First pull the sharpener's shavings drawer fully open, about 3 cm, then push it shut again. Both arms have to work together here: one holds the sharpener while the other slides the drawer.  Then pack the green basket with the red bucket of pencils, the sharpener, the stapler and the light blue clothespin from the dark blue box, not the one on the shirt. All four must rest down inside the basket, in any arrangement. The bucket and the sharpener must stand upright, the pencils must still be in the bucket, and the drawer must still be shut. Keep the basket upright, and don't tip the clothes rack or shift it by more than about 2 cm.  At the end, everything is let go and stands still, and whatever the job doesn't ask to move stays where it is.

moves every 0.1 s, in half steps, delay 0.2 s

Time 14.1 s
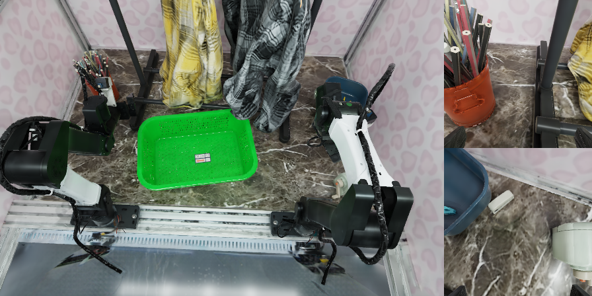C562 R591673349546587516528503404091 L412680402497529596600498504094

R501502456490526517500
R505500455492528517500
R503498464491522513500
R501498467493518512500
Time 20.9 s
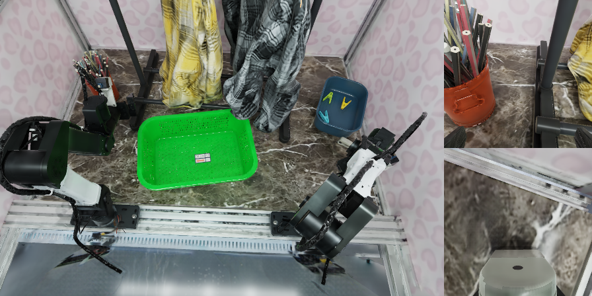C562 R607694327531595509528500404056 L412680402497529596600498504094

R464422514501466498490
R449436520499456498490
R441452526499448498490 L501490479500502500500
R442458530501448498490 L501480458501506502500
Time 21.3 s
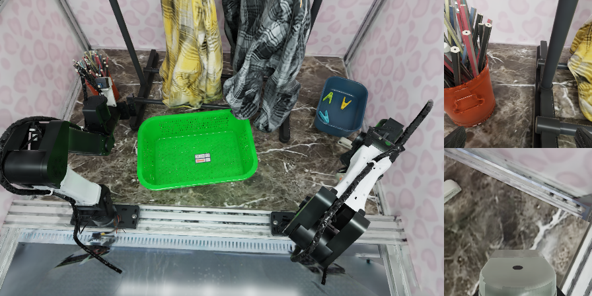C562 R604682329531594515540501408056 L412680402497529596600498504094

R444464531503448497490 L505466434501512502500
R445464535505446497490 L509462425501516502500
R448462537507446496490 L523472422497524503500
R448460539509446495490 L537490420493530504500
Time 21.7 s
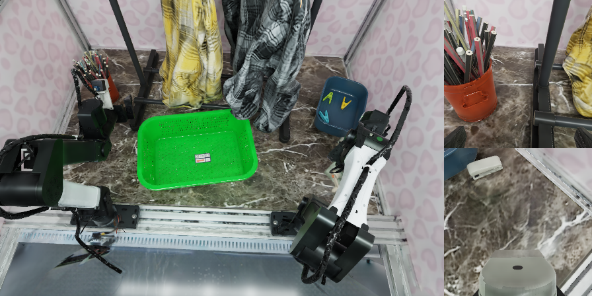C562 R594678334525594522563501423056 L412674396498526597600498502094

R448460539509446495490 L554506422488540503500
R446460539511448495490 L565516425486548504500
R445462535511448495490 L577520432488554503500
R445462533513448494490 L585524438488558503500
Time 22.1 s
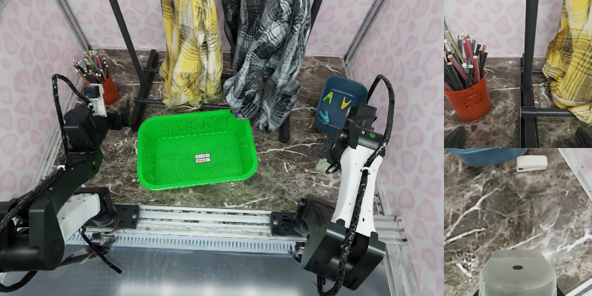C562 R586675339519594529582501443056 L416665384510520597599500489094

R443462528515446496490 L592520440492562500500
R441464526516446498490 L592516440492562500500
R440464522518446497490 L596508439496564499500
R437464521518446499490 L596502439499564498500
